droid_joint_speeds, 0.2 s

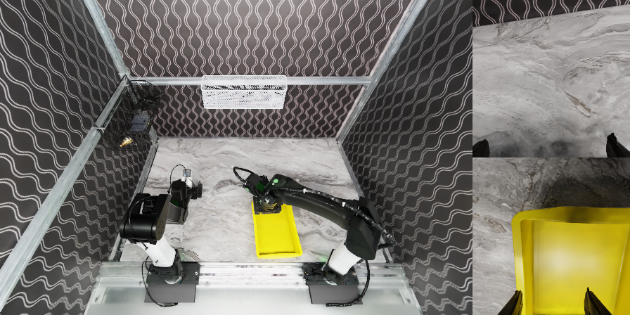R joints 53 97 78 -64 9 49, 221 -54 130, 20 1 -98, 7 -100 0, 51. L joints -3 97 21 50 -2 6, 387 293 63, 90 0 -44, -5 -99 -11, 93. Camera -125 58 902, 62 1 -78, 1 -100 0

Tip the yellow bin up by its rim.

[0.18, 0.40, 0.44, -0.27, -0.30, 0.14, 0.46, 0.00, 0.00, 0.00, 0.00, 0.00, 0.00, 0.00]
